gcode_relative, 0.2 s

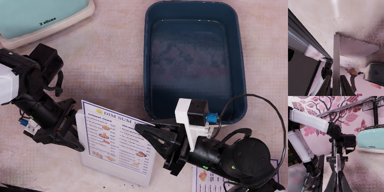R 177 3 239, 20 98 8, 94 -17 -29, 1. L 159 140 94, -32 -64 -70, 94 -15 -29, 14. Camera 8 -28 808, 37 7 -93, 18 -98 0

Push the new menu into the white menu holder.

T1 G91 G1 X-1.2 Y-2.2 Z-4.0 A-6.8 B0.9 C1.9 S0.0
T2 G91 G1 X0.5 Y0.0 Z0.0 A0.0 B0.0 C0.0 S0.0
